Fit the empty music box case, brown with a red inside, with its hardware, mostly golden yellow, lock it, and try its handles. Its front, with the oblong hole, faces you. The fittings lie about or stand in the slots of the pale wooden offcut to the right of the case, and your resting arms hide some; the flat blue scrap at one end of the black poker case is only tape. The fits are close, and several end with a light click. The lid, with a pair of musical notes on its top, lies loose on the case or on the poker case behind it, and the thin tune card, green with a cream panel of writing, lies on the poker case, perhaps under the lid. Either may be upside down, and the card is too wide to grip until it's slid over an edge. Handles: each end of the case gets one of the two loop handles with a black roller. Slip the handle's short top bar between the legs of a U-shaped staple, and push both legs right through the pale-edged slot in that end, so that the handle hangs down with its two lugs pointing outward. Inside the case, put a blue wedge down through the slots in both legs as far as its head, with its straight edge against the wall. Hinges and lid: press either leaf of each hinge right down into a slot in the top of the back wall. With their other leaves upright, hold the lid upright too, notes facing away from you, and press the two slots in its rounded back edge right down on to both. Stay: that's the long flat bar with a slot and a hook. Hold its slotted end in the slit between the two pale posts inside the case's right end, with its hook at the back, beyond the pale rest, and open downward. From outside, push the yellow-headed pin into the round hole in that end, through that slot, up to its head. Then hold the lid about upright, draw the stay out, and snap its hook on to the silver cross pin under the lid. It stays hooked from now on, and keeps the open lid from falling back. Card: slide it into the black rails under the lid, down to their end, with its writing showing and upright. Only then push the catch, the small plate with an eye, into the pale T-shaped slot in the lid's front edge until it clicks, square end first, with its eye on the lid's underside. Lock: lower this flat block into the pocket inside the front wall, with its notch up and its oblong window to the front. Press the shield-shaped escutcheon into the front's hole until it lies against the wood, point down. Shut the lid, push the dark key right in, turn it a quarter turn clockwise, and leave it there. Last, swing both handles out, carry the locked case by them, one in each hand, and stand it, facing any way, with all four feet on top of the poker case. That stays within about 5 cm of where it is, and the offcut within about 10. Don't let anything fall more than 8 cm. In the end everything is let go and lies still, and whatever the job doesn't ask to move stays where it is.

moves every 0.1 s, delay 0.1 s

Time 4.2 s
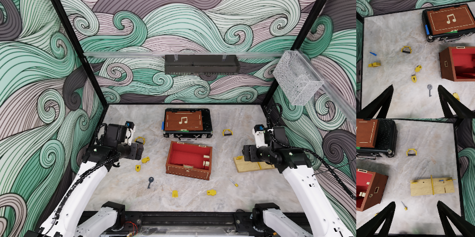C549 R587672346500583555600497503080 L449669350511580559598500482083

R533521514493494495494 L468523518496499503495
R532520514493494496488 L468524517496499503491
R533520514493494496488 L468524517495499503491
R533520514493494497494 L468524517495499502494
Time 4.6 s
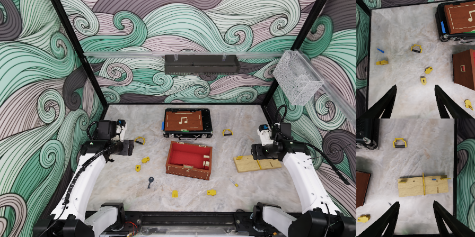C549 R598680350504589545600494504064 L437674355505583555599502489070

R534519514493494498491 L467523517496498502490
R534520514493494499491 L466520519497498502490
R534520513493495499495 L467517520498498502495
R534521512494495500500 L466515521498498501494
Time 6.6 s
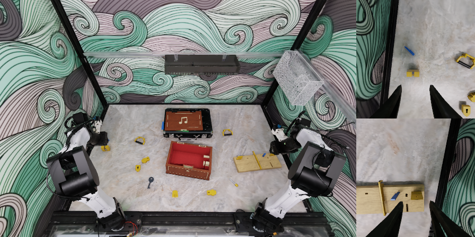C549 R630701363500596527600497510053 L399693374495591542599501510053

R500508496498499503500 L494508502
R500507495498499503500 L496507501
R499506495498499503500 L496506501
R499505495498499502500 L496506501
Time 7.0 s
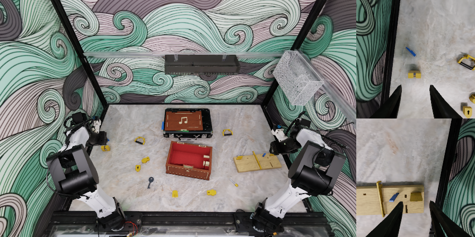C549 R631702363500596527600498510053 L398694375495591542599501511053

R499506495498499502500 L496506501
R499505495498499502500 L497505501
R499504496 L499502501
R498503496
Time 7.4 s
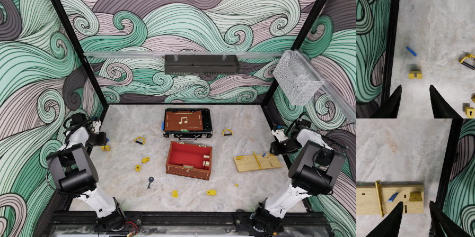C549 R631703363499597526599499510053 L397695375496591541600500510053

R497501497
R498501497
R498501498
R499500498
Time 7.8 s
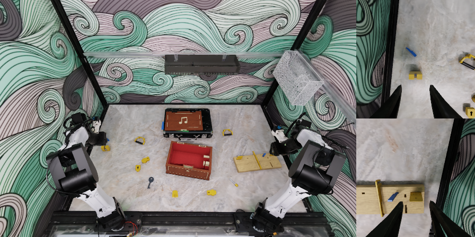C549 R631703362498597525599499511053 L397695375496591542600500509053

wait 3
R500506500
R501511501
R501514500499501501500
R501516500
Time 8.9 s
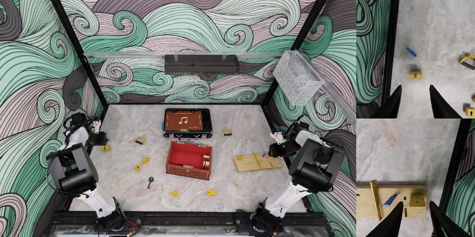C549 R631707362496597523599501511053 L397695375496591542600500509053

R501512501
R501509501
R501506501
R501504501
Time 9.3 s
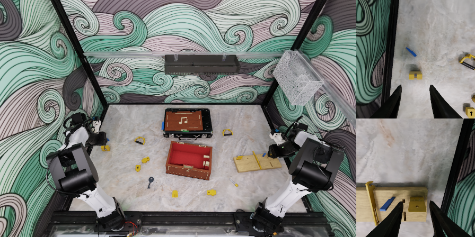C549 R631710362497597524599501511053 L397695375496591542600500509053

R501504500
R500504500
R500504500
R500504500
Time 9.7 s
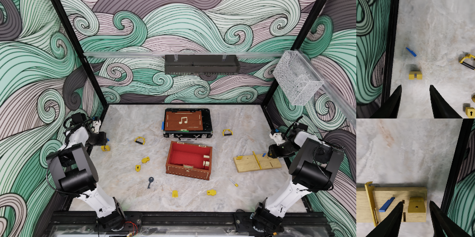C549 R631710362497597524599501511053 L397695375496591542600500509053

R500502500
hold
hold
hold
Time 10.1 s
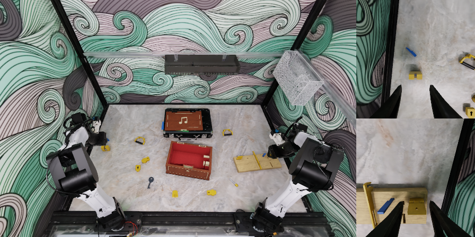C549 R631710362497597524599501511053 L397695375496591542600500509053

R500501499500500500460
R500500500500500500460
R500500500500500500467
R500500500500500500473
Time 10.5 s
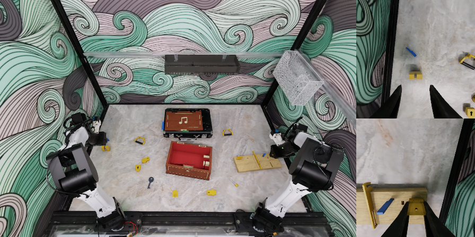C549 R631711362497597524599501510028 L397695375496591542600500509053

R500500500500500500473
R500500500500500500473
R500492500
R500485500
R500477500
R501470501
R500473501
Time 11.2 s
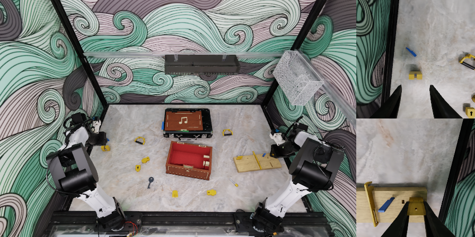C549 R631709362496597524599501510028 L397695375496591542600500509053

R500478501
R500483501
R501485502
R501485502
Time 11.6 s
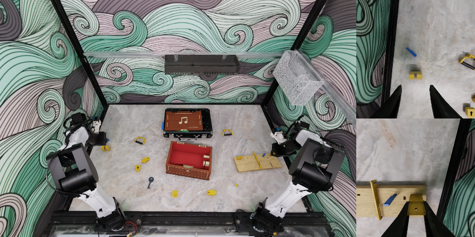C549 R631707362496597523599502510028 L397695375496591542600500509053

R501485502
R501487503
R502491503
R501496502
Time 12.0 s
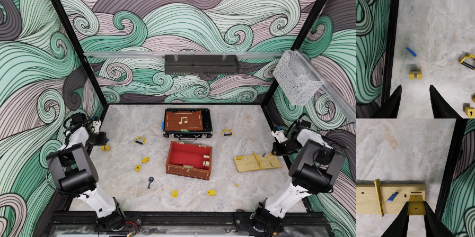C549 R631704362497597524599501510028 L397695375496591542600500509053

hold
hold
hold
hold
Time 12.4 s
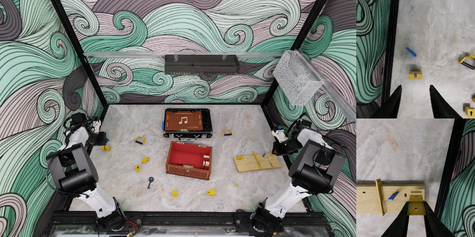C549 R631703362497597524599501510028 L397695375496591542600500509053

hold
R494494512497502500490
R488488524495503500490
R487488526494504500490
R476496519492504500490
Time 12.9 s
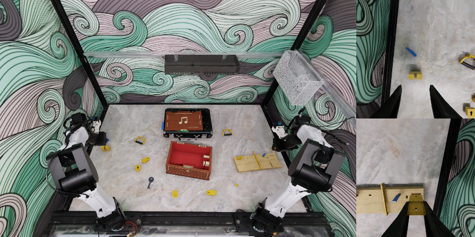C549 R630698368498597526600499509028 L397695375496591542600500509053

R469503508489506501490
R462502506488507500490
R473503505491506500490
R474503504492506499490
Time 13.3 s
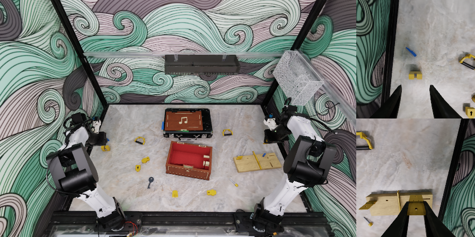C549 R619694374499598521600500507028 L397695375496591542600500509053

R472504502492506498490
R466502504493506497490
R471504503494504498490
R472503502495505498490
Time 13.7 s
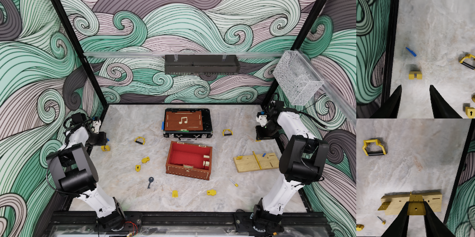C549 R609692377500598518600499505028 L397695375496591542600500509053

R471502502495506497490
R466500504495507496490
R472502503495504497490
R473504502495505497490
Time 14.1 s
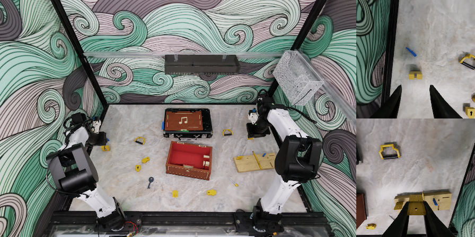C549 R597689379501599517600498502028 L397695375496591542600500509053

R472506500495506496490
R467504500495506495490
R472505500496504496490
R473504500497505496490
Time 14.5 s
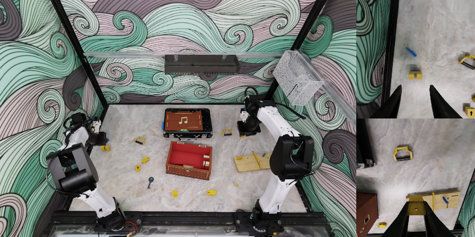C549 R586687379503599515600497500028 L397695375496591542600500509053

R473504499496506495490
R467503500497506494490
R472505500497504495490
R473505498497504495490
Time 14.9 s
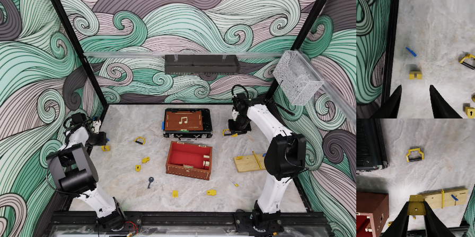C549 R574685380504599515600496497028 L397695375496591542600500509053

R473505497497505494490
R468504498498506493490
R474506497498504494490
R474505496498505494490
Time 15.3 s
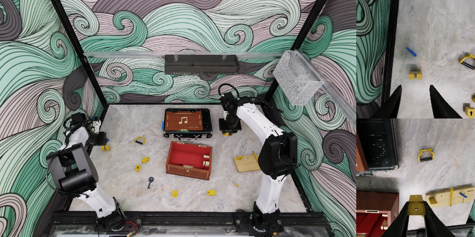C549 R563683380506599516600495495028 L397695375496591542600500509053

R474505495498506493490
R468503496499506492490
R475506495499504493490
R476507491499504493490
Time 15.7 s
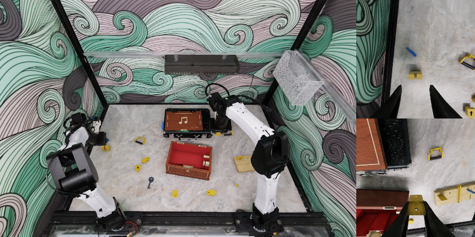C549 R551681379508598517600493493028 L397695375496591542600500509053

R477506489500506492490
R472504490501506491490
R476506492501504492490
R483507488502505492490
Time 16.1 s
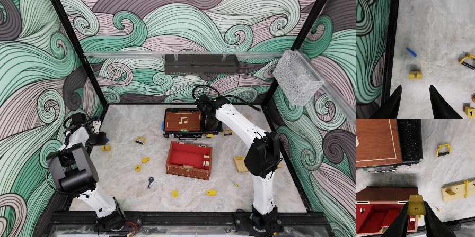C549 R540680376510598518599492490028 L397695375496591542600500509053

R492508487502506492490
R494508487503506492490
R494508486503504492490
R499507490502503493490
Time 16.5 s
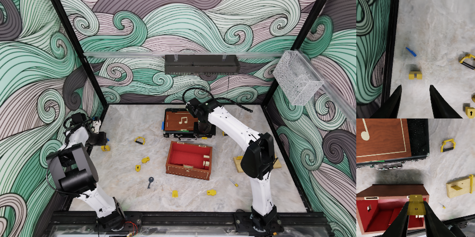C549 R534680372513597519599490486028 L397695375496591542600500509053

R502506493503503494490
R505506494503503494490
R505506494504502494490
R502504495504501495490
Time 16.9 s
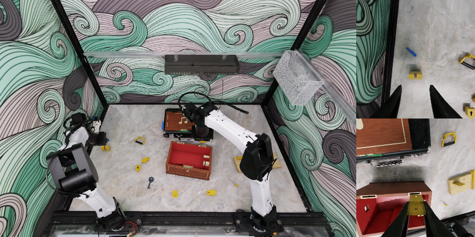C549 R533683368516597518598487484028 L397695375496591542600500509053

R501504498505501496490
R502505500505501497490
R503508500504500497490
R503505502504500497490
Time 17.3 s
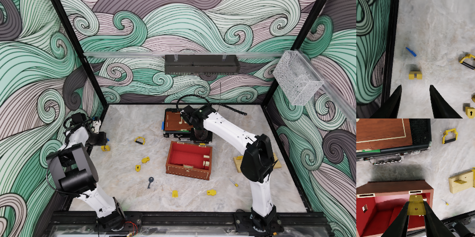C549 R532684366517597519598486483028 L397695375496591542600500509053

R502502503504500497490
R502500503504500497490
R503500502503500496490
R503500502503499496490
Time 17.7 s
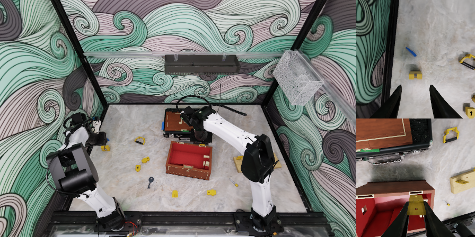C549 R532685366517597519598487482028 L397695375496591542600500509053

R504500502503499496490
R504501502503499497490
R503501501502500497490
R502500501
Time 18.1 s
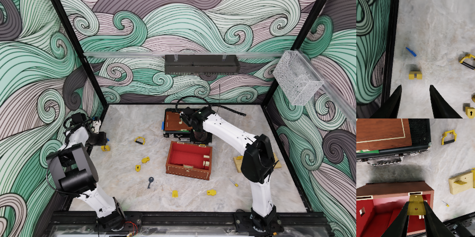C549 R532685366519596521597485483028 L397695375496591542600500509053

hold
hold
hold
R500498500498501502490
